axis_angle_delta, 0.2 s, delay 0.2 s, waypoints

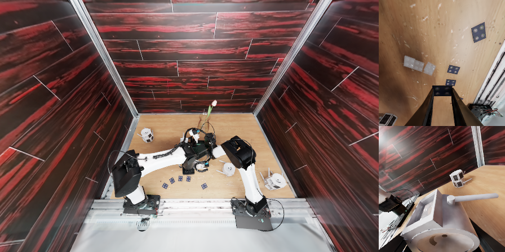R 337 91 107, 0 100 -1, 89 -1 -46, 72. L 171 47 86, 2 -1 -100, -99 -10 -2, 32. Camera -58 26 795, 63 4 -78, 5 -100 -1

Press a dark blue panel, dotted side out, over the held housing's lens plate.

right position: 0.0 0.0 0.0; rotation: -0.53 0.28 0.80 0.5; gripper: 3.1
left position: 2.9 2.2 5.0; rotation: -0.14 -0.11 0.99 23.0; gripper: 2.2
